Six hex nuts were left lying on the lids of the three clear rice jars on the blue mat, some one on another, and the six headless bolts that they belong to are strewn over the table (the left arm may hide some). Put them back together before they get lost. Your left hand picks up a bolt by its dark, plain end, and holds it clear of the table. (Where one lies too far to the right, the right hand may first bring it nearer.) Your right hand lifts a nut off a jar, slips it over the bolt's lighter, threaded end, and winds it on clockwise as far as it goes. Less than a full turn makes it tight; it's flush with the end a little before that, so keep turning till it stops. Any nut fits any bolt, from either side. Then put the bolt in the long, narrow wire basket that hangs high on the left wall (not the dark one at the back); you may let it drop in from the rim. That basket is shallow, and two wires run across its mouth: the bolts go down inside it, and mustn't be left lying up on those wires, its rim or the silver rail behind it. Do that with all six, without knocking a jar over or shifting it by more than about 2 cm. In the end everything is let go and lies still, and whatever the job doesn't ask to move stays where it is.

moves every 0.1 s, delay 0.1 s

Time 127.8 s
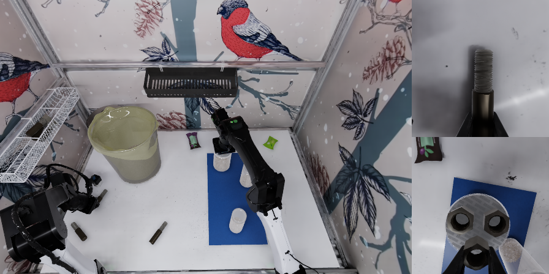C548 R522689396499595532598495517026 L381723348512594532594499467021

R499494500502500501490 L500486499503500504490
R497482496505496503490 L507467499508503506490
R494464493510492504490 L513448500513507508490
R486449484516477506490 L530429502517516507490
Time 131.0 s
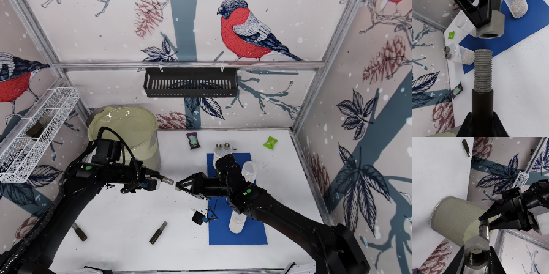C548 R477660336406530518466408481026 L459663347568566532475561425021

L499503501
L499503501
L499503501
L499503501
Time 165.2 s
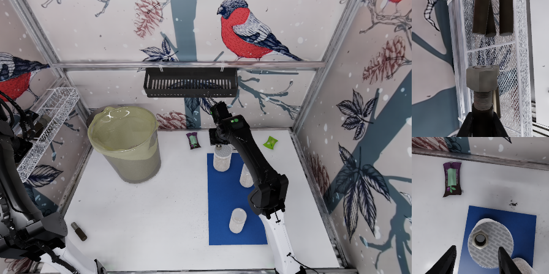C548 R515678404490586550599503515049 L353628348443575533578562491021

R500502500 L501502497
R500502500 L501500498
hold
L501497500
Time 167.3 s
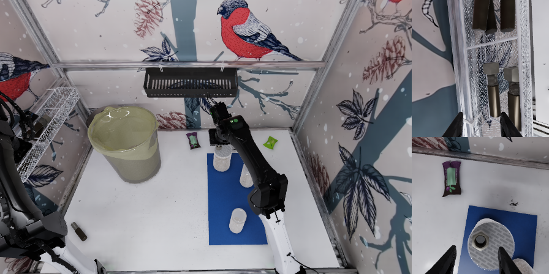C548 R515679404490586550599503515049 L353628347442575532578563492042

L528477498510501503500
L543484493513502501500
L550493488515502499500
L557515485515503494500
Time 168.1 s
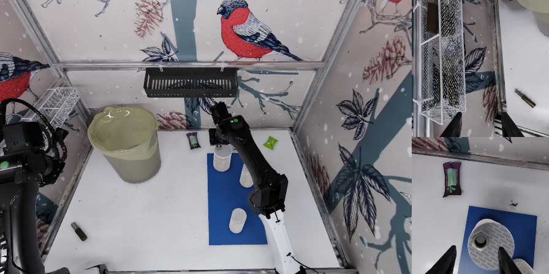C548 R515679405490586550599503515049 L382640337453575546583555496048

L517559489517487480500
L505564487517480479500
L499566487518475478500
L494567486518472478500
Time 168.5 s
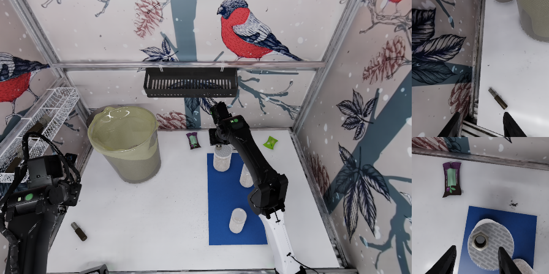C548 R515679405490586550599503515049 L386664329459579546591538516048

L494568486519470478500
L493567486519469478500
L493567486519468479500
L493562488519469481500
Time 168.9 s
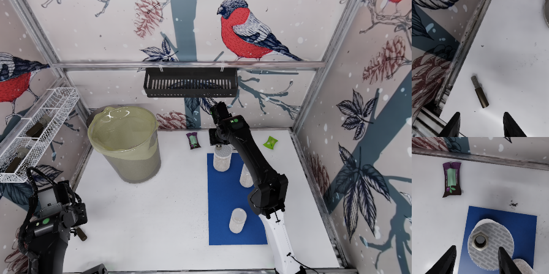C548 R515679405490586550599503515049 L384690320462583541586515550048

L494558490518471483500
L495540497516477487500
L495526501514483491500
L495509507512490495500
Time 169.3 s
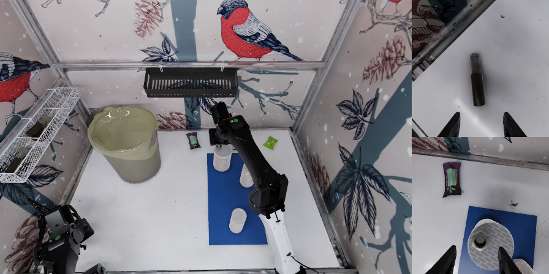C548 R515679405490586550599503515049 L382708314464585539569496572048

L497502507508495498500
L499499506505499499500
L501500504503500499500
L502502502
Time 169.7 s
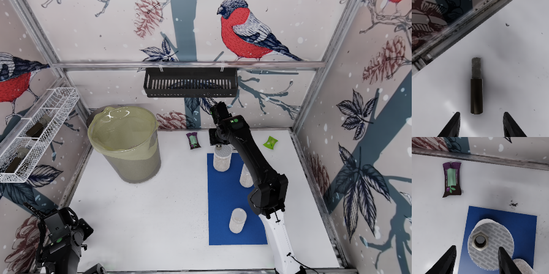C548 R515679405490586550599503515049 L381708315462582543565491575048

L502502501
L502502500
L502502500
L501502499
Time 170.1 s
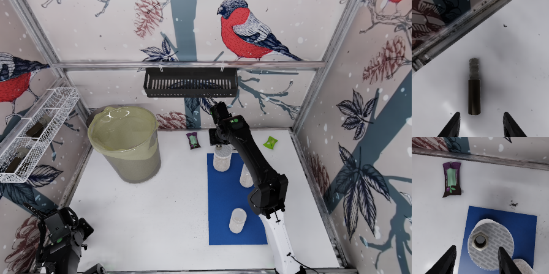C548 R515679405490586550599503515049 L382708316463582544566490575048

hold
hold
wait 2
R501504499498501500500 L498503500497500499500
R501508499 L497507500495500497500
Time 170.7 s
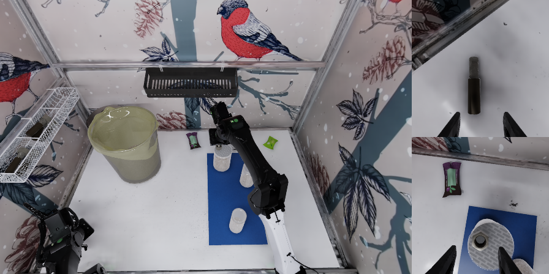C548 R515679404490586550599503515049 L382709316464582543565489575048

R501518499496502499500 L494514501490500494500
R502529499493503498500 L491518503486500491500
R502530500493502498500 L489516507486500491500
R501534500492502498500 L488514509487501492500
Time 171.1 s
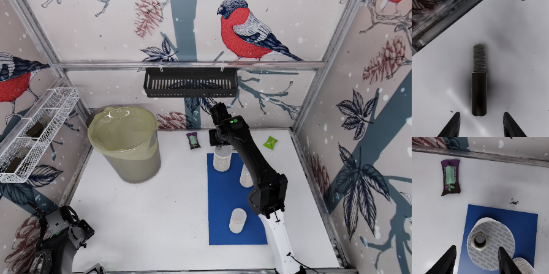C548 R515682404491587548599503514049 L381718314474593527563495578048

R502531499493501498500 L491512508490501493500
R502524499494501498500 L493512507491501494500
R501516498496501499500 L496509505493501495500
R501514499497501499500 L497506504495501497500
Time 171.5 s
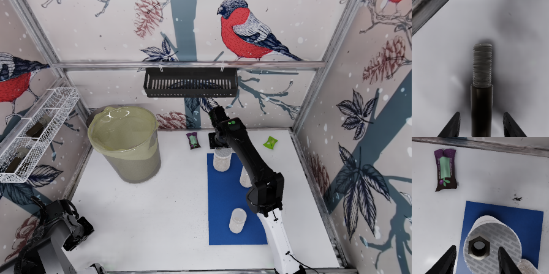C548 R515687404492589544599502514049 L379723315481597517562498578048

R500500500500500500500 L500500500500500500500
hold
hold
L502500498
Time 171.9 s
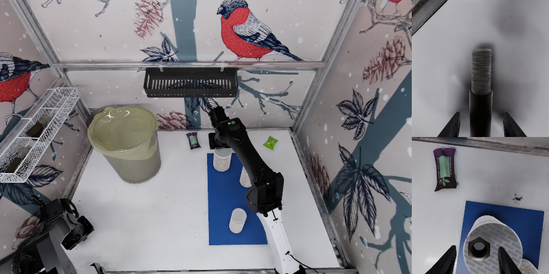C548 R515688404492589544599502514049 L379723316481597518562498578048

L502500498
L501500498
R500502500 L501500498
R500503500 L501500498
R501506500499501500500 L501500498
R501508499498501499500 L501500499
R501507499 L501501498
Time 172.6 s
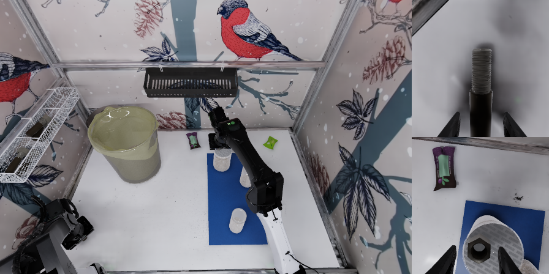C548 R515688404492590544599502514049 L379723316481597518562498578048

R501508499 L501501499
R501509499
R501508499
R501505500
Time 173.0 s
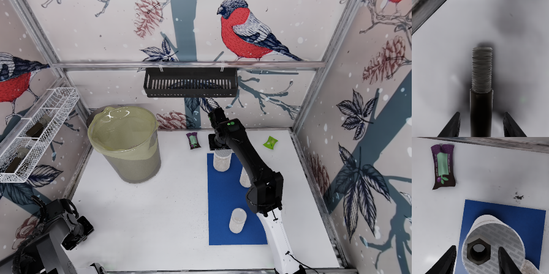C548 R515690404493590543599502514049 L379723316481597517562498578048

R501503500
R501503500
R501502500
hold
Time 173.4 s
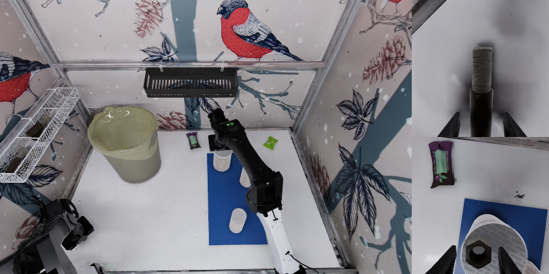C548 R515691404493591542599502513049 L379723316481597517562498578048

R501498500
R501498500
R501497500
R501494500
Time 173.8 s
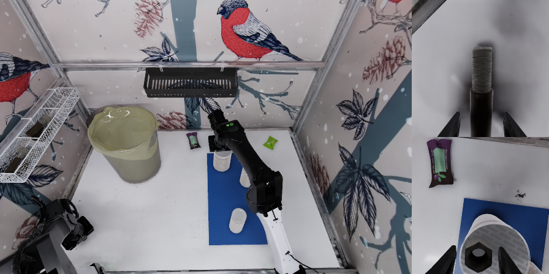C548 R515692404493591542599502513049 L379723316481597517562498578048

R501494500
R501494500
R501494500500500500460 L501500500500500500460
R501494500500500500460 L501500500500500500460
R500496500500500500469 L501500500500500500471
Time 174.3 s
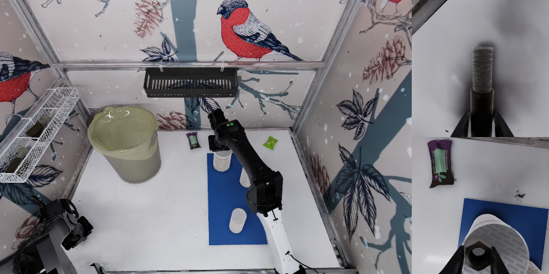C548 R515689404492590544599502513026 L379723315481597517562499578021

R501507499498500499475 L501500500500500500480
R501512497497500499475 L500500500500500500480
R501511498497500499475 L500500500500500500480
R500501499500500500490 L500493500504500502490
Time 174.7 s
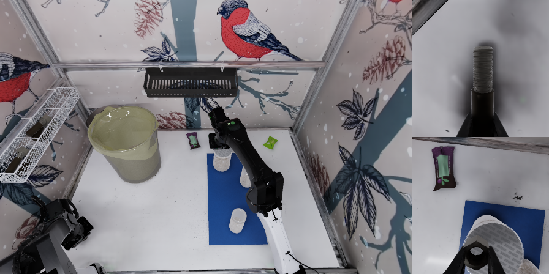C548 R516690403493591542599502513026 L379723315481597517562499578021

R499486502504500502490 L501485501507501505490
R497469499508496503490 L509469505513510509490
R495453495511492505490 L514454512517518514490
R489443483516478504490 L528447523516537514490
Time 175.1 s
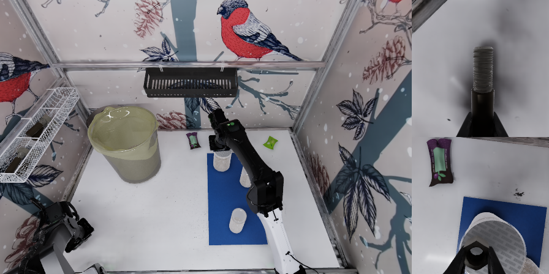C548 R516690402493591541599501514026 L382717315477594526567496574021

R481439474520464504490 L543448528511552513490
R473450462523450501490 L556454529505565512490
R465458460527440500490 L561451532505572513490
R459467457531434498490 L563446535509575515490
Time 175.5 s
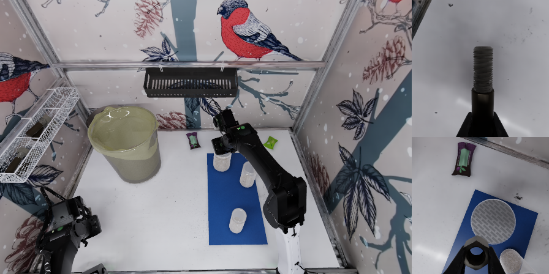C548 R516677389477585547588497548026 L398705321489590543597499525021

R454469454535430497490 L565445536512576515490
R452468452541429497490 L566444535516576515490
R453465450545429498490 L567445535519575514490
R455463448549431499490 L568444535523574514490
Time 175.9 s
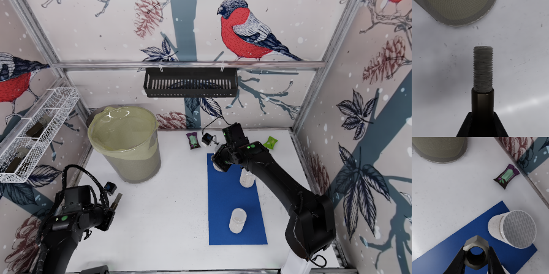C548 R507674372451575545542475587026 L418692330515587548587511452021

R455462446552432500490 L570443535526574512490
R456464443556433502490 L571441535529572511490
R458466440559434503490 L572440534532570509490
R460467438562437505490 L570442531534565506490
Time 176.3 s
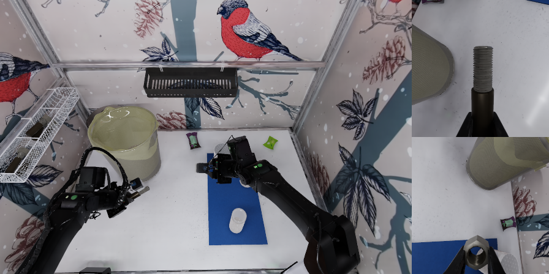C548 R497669356427558536487437577026 L439680339539582542532531411021

R462466436564438508490 L567443528534561504490
R462468442561444510490 L553452521529548501490
R463471448557450512490 L542458516525537499490
R463478465544463511490 L526469508518524497490
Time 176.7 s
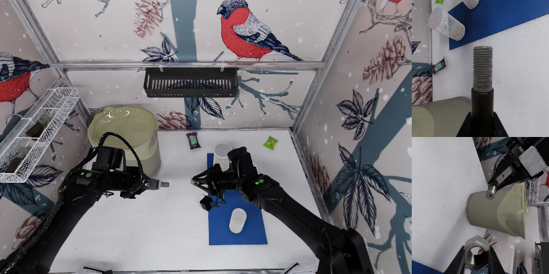C548 R487663340410540517463409520026 L454670346555576535485551415021

R464485478532473509490 L517474505513515496490
R470490491519483507490 L512478503509509495490
R476494497511489505490 L511478504508506495490
R484490498508493505490 L511478504507505495490
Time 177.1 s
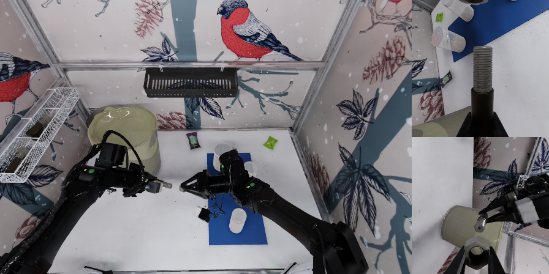C548 R479663336406534508465407493026 L456669346557575534476554419021

R489486496507494505490 L510478505507505494490
R491487495505495505490 L509481504506504495490
R492488494504495504490 L506488503504502496490
R492489494504495504490 L503493503503501498490
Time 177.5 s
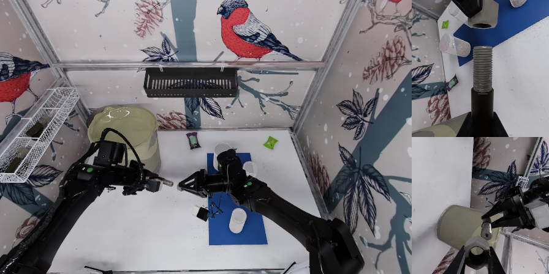C548 R479662337406533509466406490026 L458665346561571534476558422021

R492490494503495504490 L502495503
R493491495503495503490 L501496502
R496495497502497502490 L500498502
R498498498
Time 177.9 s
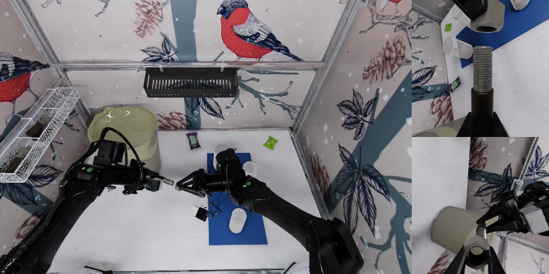C548 R477659336405530506470406486026 L459664347562570535476560424021

hold
R500502499
R500503500
R501502500
R501502500
R501502500
R501502500
R501502500
R500502500
R501504500 L500500499
R501505501498501498490 L502500498
R501505500 L504500497500501500490
R501505501 L506500496500502500490
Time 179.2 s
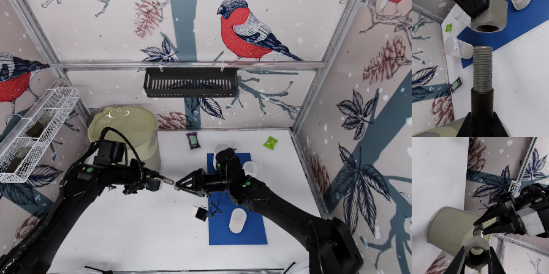C548 R476659335405529505470406486026 L459664347563570535475560424021

R501504501 L508500495500503500490
R501504501 L509500494500503500490
R501503501 L511500493500504500490
R501503501 L511500493500504500490
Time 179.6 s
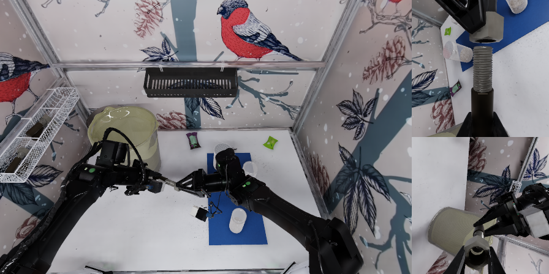C548 R477659335405530505469406487026 L462664346564570533473560425021

R501502501 L507500495
L504500497
R498502502 L503500498
R495502502501501499490 L503500498
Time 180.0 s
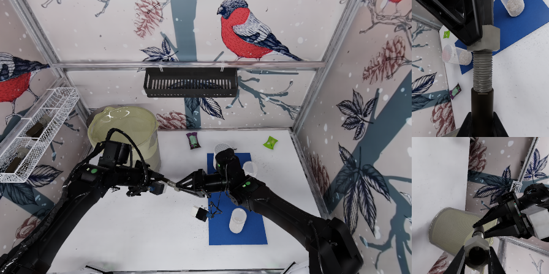C548 R477660335405530505469406487026 L463664345564570532471560425021

R495502502 L503500498
R496502502 L502500498
R498502501
R499501501
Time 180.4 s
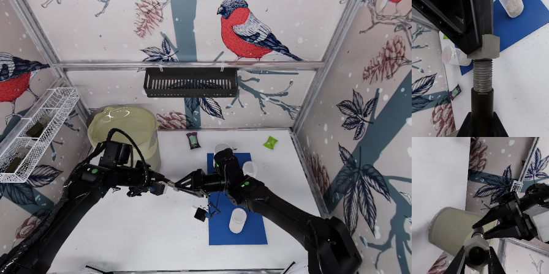C548 R476660335405531506469406486026 L464664345564570532471560426021

hold
hold
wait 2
R500501500492502504490
R500501500484504508490
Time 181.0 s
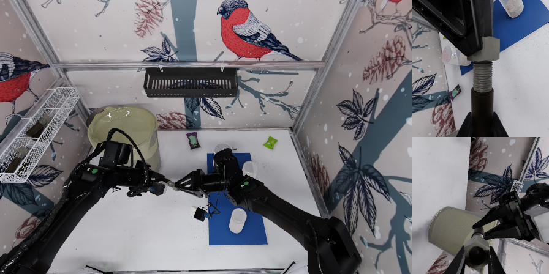C548 R475660335405531506469406487026 L464664345564570532471560426021

R500502500467507518490
R500502500453510527490
R499500499441511534490 L501499498
R499497499435512537490 L502497500
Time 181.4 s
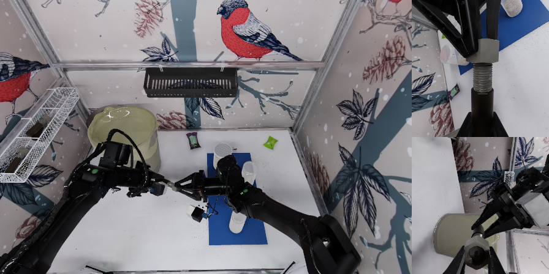C548 R475661335401512508489403520026 L463665344563571531471559425021

R500495501430512539490 L502495501
R500494501426514541490 L503495501
R500494501424514543490 L503494500
R501494500423514544490 L505494499
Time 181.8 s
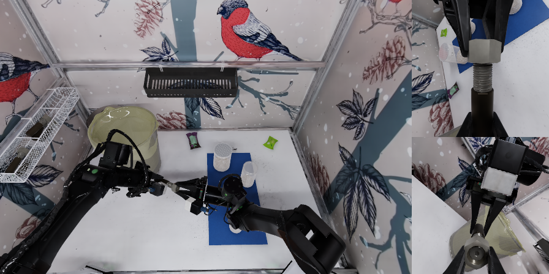C548 R474661336404487523526434571026 L462666344562571532470559425021

R502494501424514544490 L505494500
R502496502426514543490 L505496501
R502498503428514542490 L504499502
R502500503430514542490 L504500502
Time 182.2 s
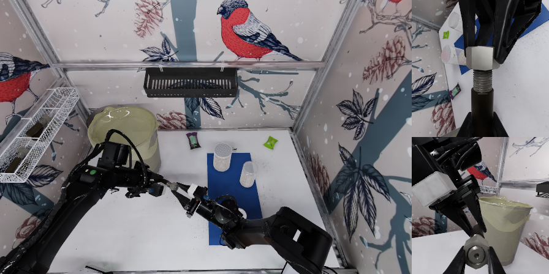C548 R473659336419476553553511584026 L463664344564570532471561426021

R502501502431514541490 L504501501
R501501502431513540490 L503501501
R501502502433513539490 L502501501
R500503501434513538490 L502502501
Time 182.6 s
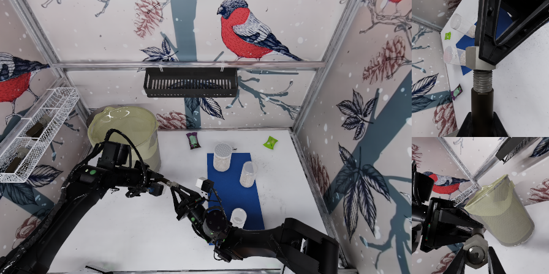C548 R474659337437491577546576547026 L463663344565569533471562427022

R500505500444511532490 L501504500
R501505500453509529490 L502503500
R503504500468506524490 L503502501
R503504499479504518490 L503501501
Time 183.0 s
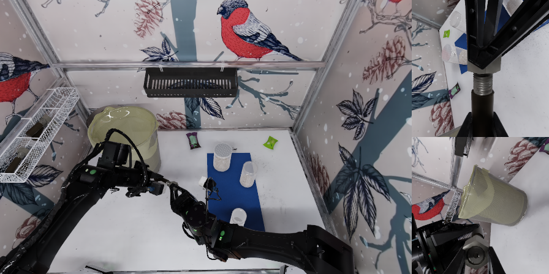C548 R474660337445514583532595506026 L463665344564571531473558424021

R502502499486503515490 L503499502503502500490
R502498500490502513490 L503495503505502500490
R501496501492502512490 L502494504505502500490
R501496501493502511490 L502494504505502499490
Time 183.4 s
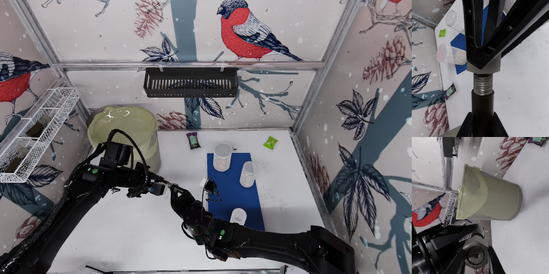C548 R474661336446517582528596499026 L463666343563572529472556422021

R500496501494501511490 L502493504505501499490
R500496500495501510490 L502494504505501499490
R500496500496501508490 L501494503504501499490
R499496499497500506490 L500495503503501499490
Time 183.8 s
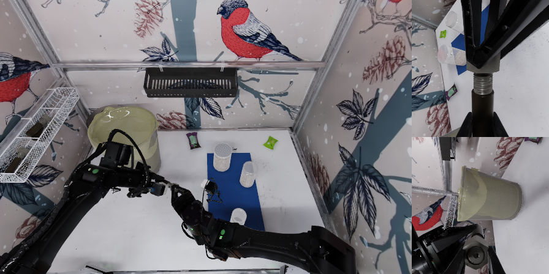C548 R475661337447517583523597494026 L464665344564571530471558424021

R498496499499499504490 L500496502
R498496499 L499496502
R498496499 L499496501
R498496499 L499497501
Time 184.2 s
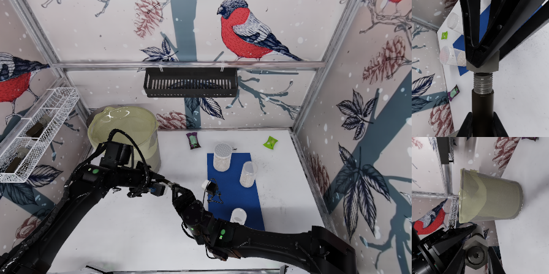C548 R475661337447517583519598492026 L464665344564570531470560426021

R497497498 L498498500
R497498498
R497499499
R498499499
R498499499
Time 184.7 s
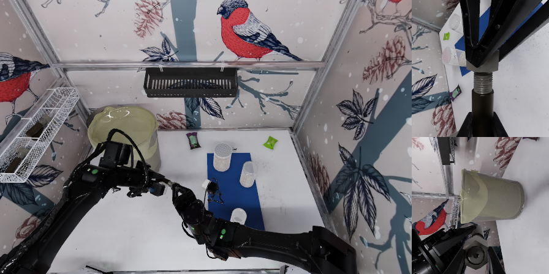C548 R475661337447516583518598492026 L464664344565570531470561426021

R498500499
R498500499
R498500498 L500502499
R499501498 L500502499
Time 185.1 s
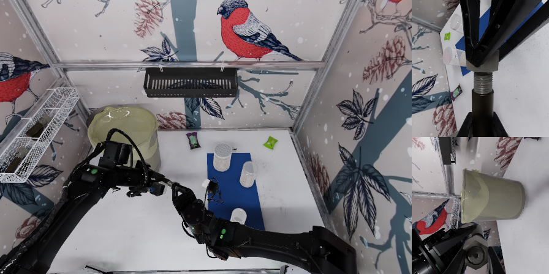C548 R475660337447516583518598493026 L464664344565569532471561427021

R499501498 L500503499
R499501498 L499503499
R499501498 L499503499
R499501498500499499517 L499503499
R499501498500499499517 L500503499
R499501499500499499515 L499503499
R505501504501503498500 L495510497496498504490
R507502506501505497500 L494513496495497505490
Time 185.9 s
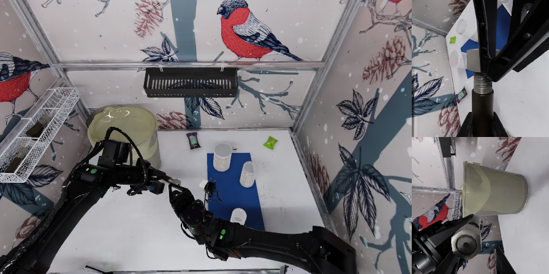C548 R472660335442516580517598493041 L465661345568566533472565429021

R508503506501505497500 L493513496495497505490
R512501503501505498500 L490513498495497505490
R516499500501504498500 L487513500496497505490
R531493491501504498500 L475505504497494505490
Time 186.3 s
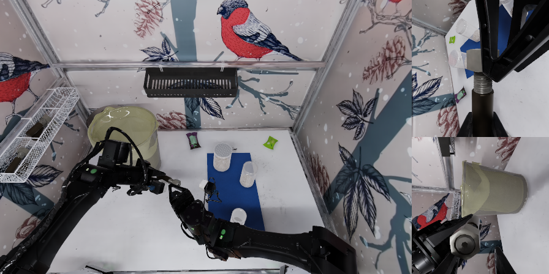C548 R473660335442517580518598493041 L465661345567566532472563428021

R546487483501503499500 L465497508498490505490
R558480475 L451477511500482506490
R561478470501500498500 L445461510501477506490
R549487475500499496500 L440448507502471506490
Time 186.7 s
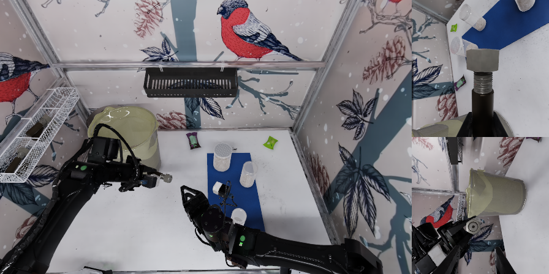C548 R488650328442512581514599495041 L453655349560568542482563425021

R537499482499499494500 L436445504500467506490
R519514492498500491500 L435448503498464505490
R508522496497500490500 L434453504497463504490
R503521499498501492500 L433457506496462503490
